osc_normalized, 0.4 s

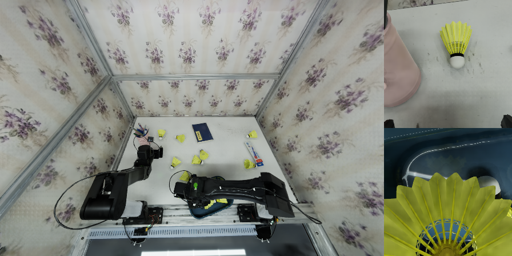R 52 12 66, -3 -4 -100, 18 -98 4, 27. L 380 300 78, 88 2 -47, -2 -100 -9, 89. Camera -58 53 791, 65 -2 -76, -2 -100 1

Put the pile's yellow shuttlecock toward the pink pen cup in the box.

[-0.001, 0.002, -0.064, 0.000, 0.000, 0.000, 0.64, 0.000, 0.000, 0.000, 0.000, 0.000, 0.000, -1.00]
